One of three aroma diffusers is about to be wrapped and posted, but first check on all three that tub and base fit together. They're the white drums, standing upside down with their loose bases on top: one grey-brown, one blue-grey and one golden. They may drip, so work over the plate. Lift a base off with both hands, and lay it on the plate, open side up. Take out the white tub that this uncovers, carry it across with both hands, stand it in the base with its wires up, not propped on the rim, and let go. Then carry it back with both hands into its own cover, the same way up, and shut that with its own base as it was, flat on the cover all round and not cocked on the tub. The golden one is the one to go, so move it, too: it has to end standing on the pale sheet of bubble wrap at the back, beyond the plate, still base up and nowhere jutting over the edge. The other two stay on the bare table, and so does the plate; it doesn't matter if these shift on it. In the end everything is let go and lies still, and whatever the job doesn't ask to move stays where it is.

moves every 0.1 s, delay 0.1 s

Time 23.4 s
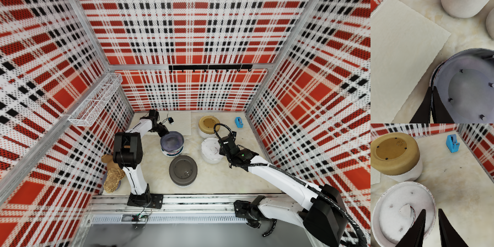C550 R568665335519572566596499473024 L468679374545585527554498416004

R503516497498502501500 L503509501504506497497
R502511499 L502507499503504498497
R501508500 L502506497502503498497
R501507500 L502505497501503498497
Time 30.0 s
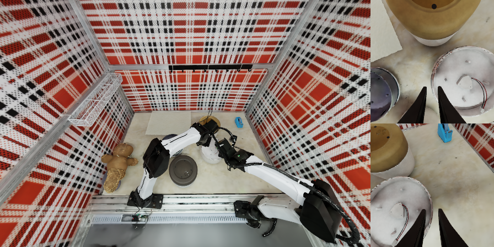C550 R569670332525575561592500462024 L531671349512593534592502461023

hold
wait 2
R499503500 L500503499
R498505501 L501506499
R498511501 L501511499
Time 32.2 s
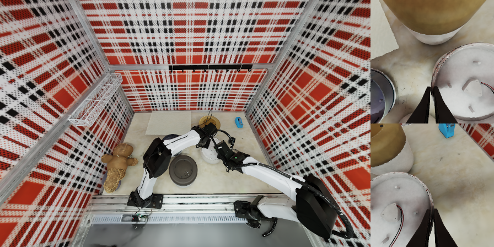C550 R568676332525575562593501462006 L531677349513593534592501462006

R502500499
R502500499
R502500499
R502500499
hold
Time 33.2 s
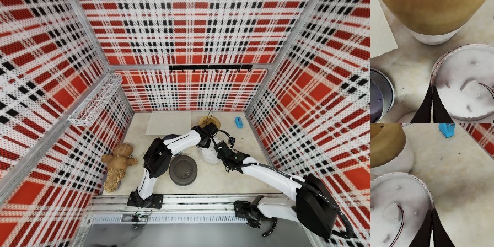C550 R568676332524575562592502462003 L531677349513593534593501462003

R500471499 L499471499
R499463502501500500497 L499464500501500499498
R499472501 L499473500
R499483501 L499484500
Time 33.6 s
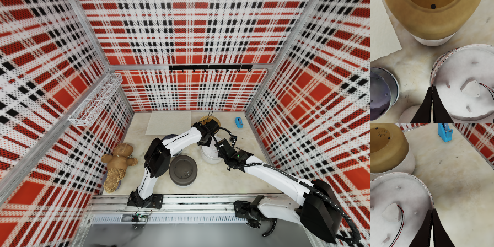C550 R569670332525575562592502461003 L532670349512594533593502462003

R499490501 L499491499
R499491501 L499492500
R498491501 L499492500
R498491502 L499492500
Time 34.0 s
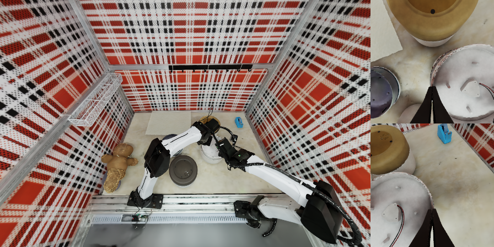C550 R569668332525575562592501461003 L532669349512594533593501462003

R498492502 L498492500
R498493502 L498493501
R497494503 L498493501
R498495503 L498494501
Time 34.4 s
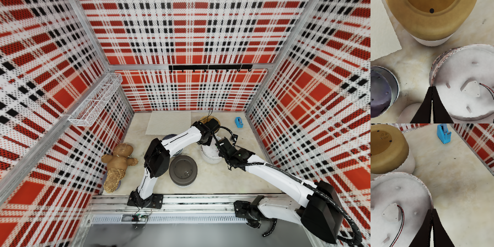C550 R569667332526575561592500461003 L532668348513594532593500462003

R498496503 L498495502
R499498502 L499497501
R499499502
hold
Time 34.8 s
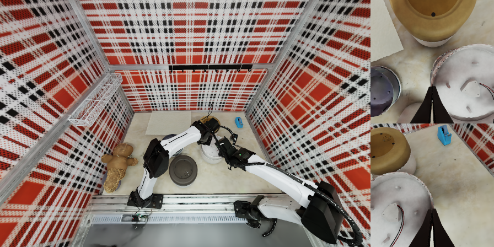C550 R568666332525575562592501461003 L532667348513593533593501463003

hold
hold
hold
hold
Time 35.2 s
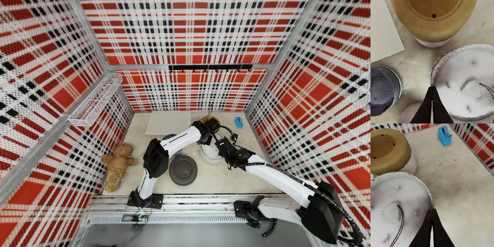C550 R568666332525574562592501461003 L531666349513593534593501463003

hold
R501496499499500500497 L500497499499501501498
R501492498 L499492498
R501481498 L498481498498501502498
R501472497498500500497 L498472497498501502498
R502466497 L498466497497501502498
R503468496496500500497 L500469496496501502498
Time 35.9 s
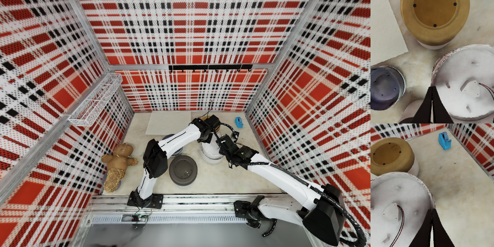C550 R568659333524573564592503462003 L531658349512592536593502463003

R497476497496499499497 L496479497495500502498
R492485497495498499497 L492489498494499502498
R480496502495497498497 L480501500494498502498
R469503507495496499497 L469509502493497502498
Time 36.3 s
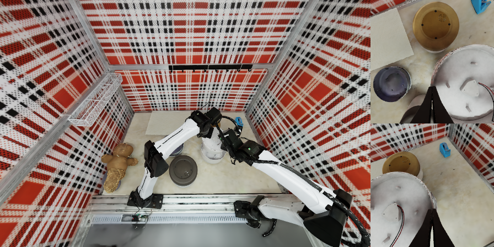C550 R567647334523573565593505462003 L530647350513591539593502463003

R453507513495493499497 L452512504494494502498
R444506516497492499497 L443509505496493501498
R440504517498491499497 L438506507497493501498
R439504517498491500497 L438505508497494501498
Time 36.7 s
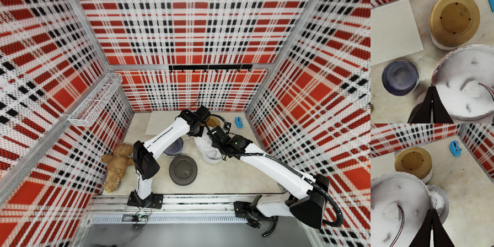C550 R552648338518574565595503470003 L514648352510593537596501471003

R441504517498491499497 L440507507497494501498
R441505516497491498497 L440509507496494500498
R441506515497491498497 L440509505496494500498
R441506515497491498497 L440508505496494500498
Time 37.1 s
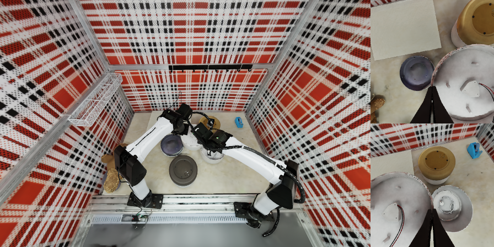C550 R531647345511574566598503479003 L492647354506592538598502481003

R441507514497491498497 L440509505497494500498
R440507514497491498497 L440509505497494500498
R444513513497491498497 L445515505497494500498
R448519512498492499497 L450520505497495500498
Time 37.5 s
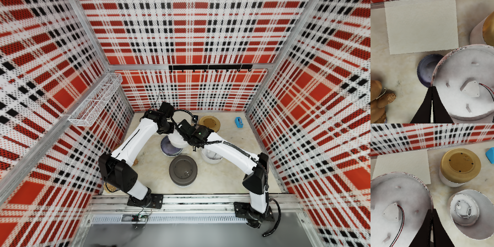C550 R510647350505574568599503490003 L470647356502592538600502491003

R460528509498494499497 L463531504497496500498
R467534508498495499497 L471536505497497500498
R479536505498497499497 L483539504497498499498
R486535505 L490537505
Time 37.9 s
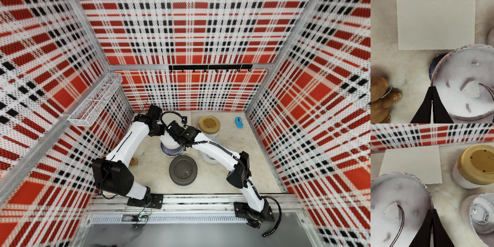C550 R498654353501575567600503496003 L457654356500593537600501497003

R492530503 L495531504
R495526503 L497525503498500501498
R496517502 L498516503
R498510502 L500509502
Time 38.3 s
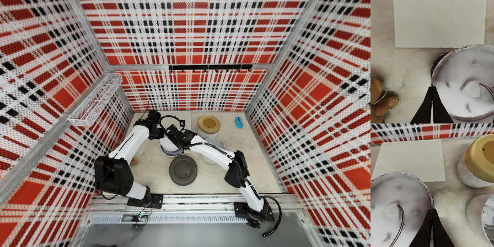C550 R495662353500575566600502497003 L455662356499593537600502499003

R500507500 L502508501
R501506499 L503508501497501499498
R501506499 L503508500497501498498
R502505499 L503508500497501498498
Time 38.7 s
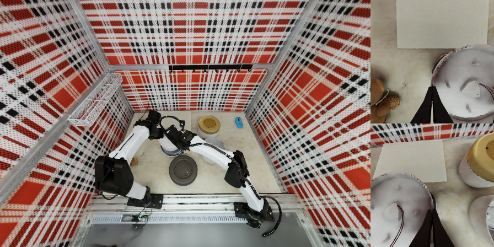C550 R495663354499574567600504497003 L454663356498593537600503499003

R502505499 L504508500497501498498
R502504498 L503507500497501498498
R502503498 L503506500
R501501499 L502503500
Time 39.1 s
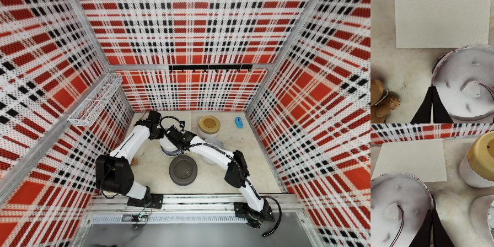C550 R495664354500574567600503497003 L455664356498593536600503498003

hold
hold
hold
hold
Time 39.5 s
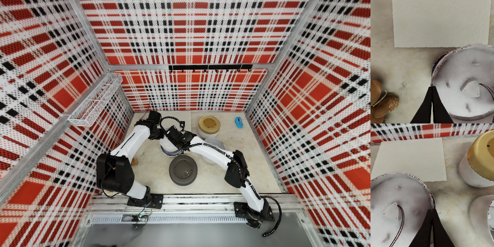C550 R495665354500575566600503497003 L455665356499594535600502498003

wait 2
R500498499 L501499500
R500498499 L501499499
R500500498 L501501499
R500502498 L501503499
R500505498 L501506499
R501509499500500499497 L501510499
R501510499 L501510499
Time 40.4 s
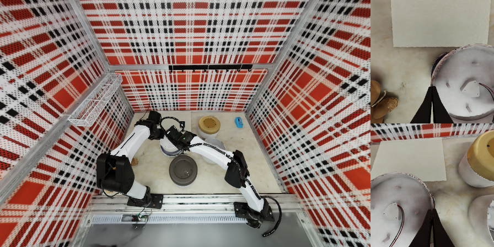C550 R495665353500575566600502497003 L455665356500594534600501498003

R500509500 L500509499
R499507500 L499506500
R499506501 L499505500
R499508501 L499507501
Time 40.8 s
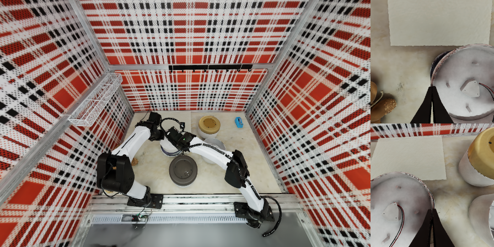C550 R496667353501575566600501497003 L455667356500594534600500498003

R499512501 L499510501
R499513501 L499512501
R500512501 L499511500
R500509501 L499508500
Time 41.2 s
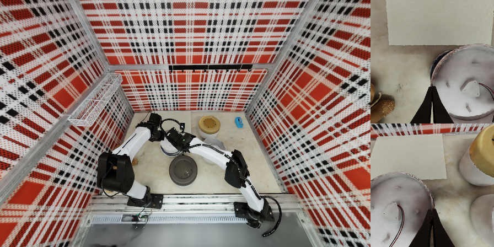C550 R496669353501575566600501497003 L455670355500594534600500498003

R500506501 L499505500
R500504501 L499502501
R500503501 L499502501
R500503500 L499502501
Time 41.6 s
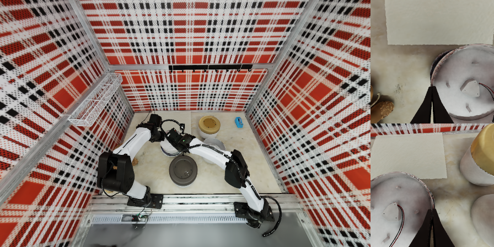C550 R496670353501575566600501497003 L455671355500594534600500498003

R500503500
hold
hold
hold
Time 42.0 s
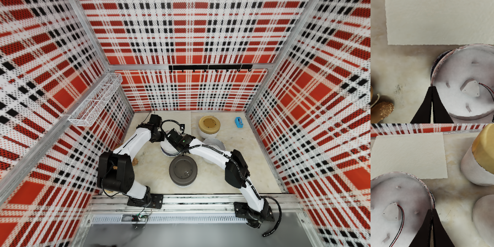C550 R495671353500575566600502498003 L455671355500594534600501498003

R500505501 L500505501
R500511501 L500511501
R500510501 L500510501
R500507501 L499507501
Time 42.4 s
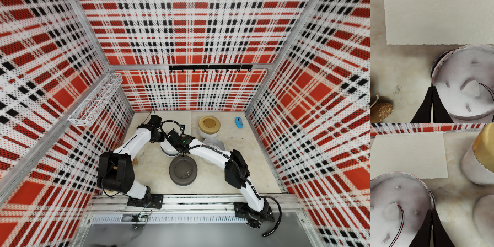C550 R495673353500575566600502498003 L455673355500594535600501498003

R500503500500500500521 L499503501501500500522
R501502500500500500521 L499502500500500500522
R501496500500501500516 L500496500500499500516
R500488500 L500488501501497499500
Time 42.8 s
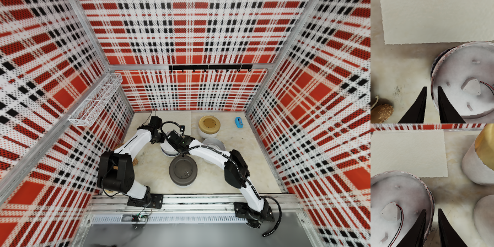C550 R496674353501575566600499499023 L455674355500594534600502495022

R499481501500502502500 L500482502501496499500
R498475502501502503500 L500475505502495498500
R497479502501502503500 L501476507503495498500
R499488500500502503500 L500482505503495498500
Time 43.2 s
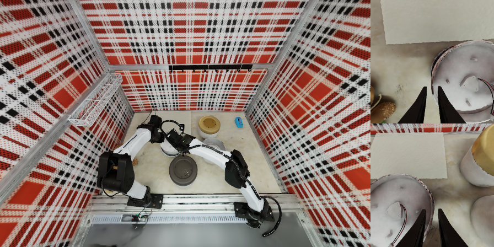C550 R495671353501575566600499499023 L455672355500594533600502494022

R500494500499502502500 L500489502502495498500
R500495500499502502500 L499490502502495498500
R499495500500502502500 L500490503503495498500
R498494500500502503500 L500490504503495498500
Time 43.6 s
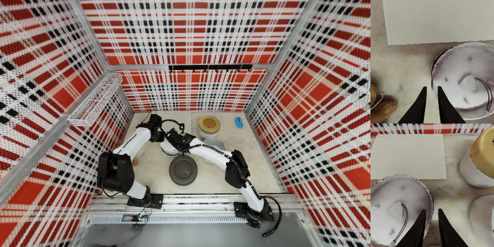C550 R496669353501575566600499500023 L455671354500595533600503494022

R498496500500502503500 L500490504503495498500
R499498501500502502500 L500490504503496498500
L500493503502497499500
L500497501
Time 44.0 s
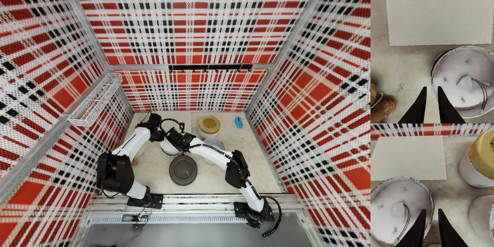C550 R495668353501575566600500499023 L455669355500594535600501497022

R499503499
R500504499
R500503500
R500503500
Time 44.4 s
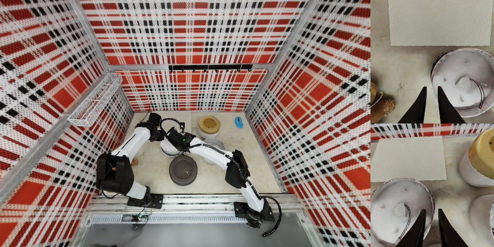C550 R495667353501575567600501498024 L455668355500594535600501498022

R500503500
R499503500
R500503500
R500503500
R500503500
R500503500
R500503500
R500503500
R500503500
R500502500
R500502500
R500506502 L500504501
R500509504499499499500 L499508502500502500500
R499516504 L499514502
R498522504 L499521502
R499526503 L500525499
R501528502498499498500 L500525498498501500500
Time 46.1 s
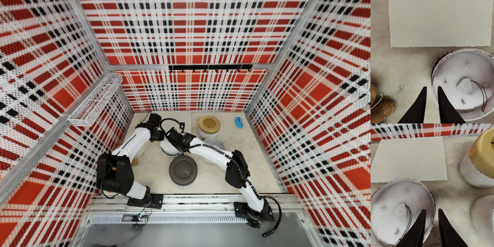C550 R495668353500574567600502498024 L455670356500593536600501497022

R500522501 L500519499
R499515501 L500513500
R499511501 L500511500
R500511501 L500511499
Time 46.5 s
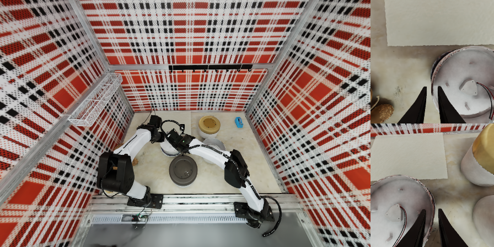C550 R495672354501575567600501498024 L455673356500593536600502497022

R500511501 L500511498
R500511500 L500511498
R500510500 L500510497
R500509500 L500506499
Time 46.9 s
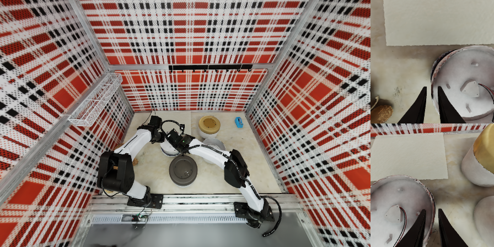C550 R495673354501575567600501498024 L455674356500594535600502497022

R500505500 L500502499
hold
hold
hold
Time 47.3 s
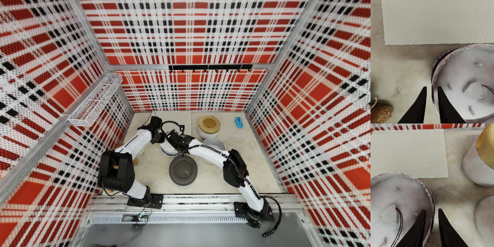C550 R495675354501575566600500498024 L455675356499594535600502496022

hold
R500499500500500500476 L500500500499500500477
R500499500500500500476 L500500500499500500477
R500499500500500500492 L500500500499500500491
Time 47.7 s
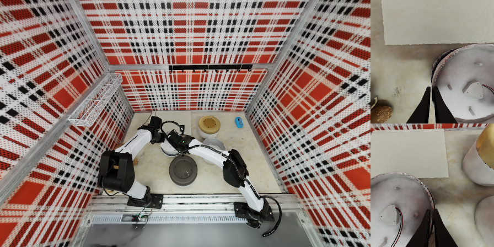C550 R495675354501576566600500499006 L455675356500594535600501497006

hold
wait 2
R501490499 L500490498
R501480498 L500480497
R500470499 L500470498
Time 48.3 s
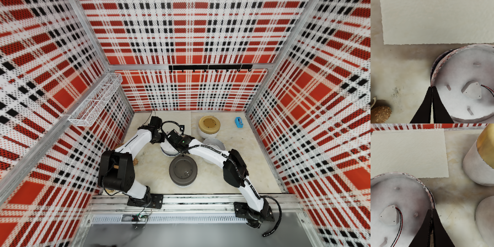C550 R495675354501576565600501498004 L455675355500594534600501497003

R500463500 L500463500501500500498
R500471500 L500471499
R501482499 L500482498
R501490499 L500490497
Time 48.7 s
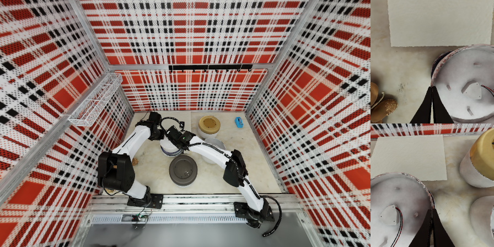C550 R495667354501576565600501498004 L455668356500594533600501497003

R501492499 L500492497
R501491499 L500491498
R500491499 L500491498
R501492500 L500491498
